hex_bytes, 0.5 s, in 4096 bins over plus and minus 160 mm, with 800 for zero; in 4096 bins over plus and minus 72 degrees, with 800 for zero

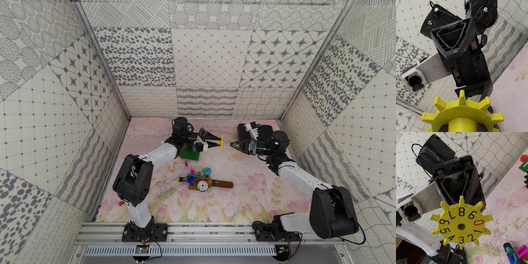R 174 600 419, -99 1 15, 10 80 59, 79. L 99 598 435, 99 0 -17, -10 82 -56, 24. Camera 888, 1 77 64, 100 -2 0

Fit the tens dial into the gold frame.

8097FF8097FB7FF88E1CC7FD7FC7FD7F5804899FFF
